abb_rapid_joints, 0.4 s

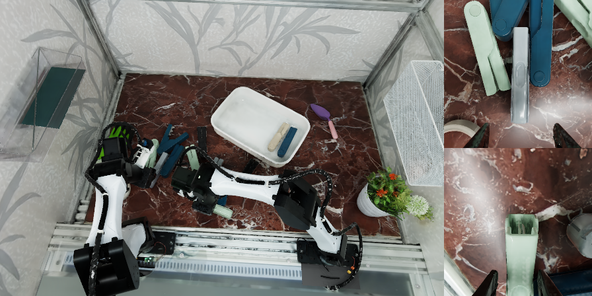R joints 72 127 102 -64 0 0, 132 104 36, 0 2 -100, 95 -30 -1, 35. L joints 17 55 38 -52 15 32, 210 322 96, 40 -14 -91, -32 -95 0, 59. Camera -134 45 950, 47 2 -88, 6 -100 1
T_ROB_R: MoveAbsJ [72.2,127.2,102.3,-63.6,-0.2,-0.1], vmax, fine, tool0;
T_ROB_R: g_MoveTo 35.0;
T_ROB_L: MoveAbsJ [16.8,55.3,38.3,-51.9,14.8,32.2], vmax, fine, tool0;
T_ROB_L: g_MoveTo 59.4;

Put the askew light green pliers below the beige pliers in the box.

T_ROB_R: MoveAbsJ [72.2,127.2,101.1,-62.8,-0.2,0.4], vmax, fine, tool0;
T_ROB_R: g_MoveTo 14.0;
T_ROB_L: g_MoveTo 58.6;
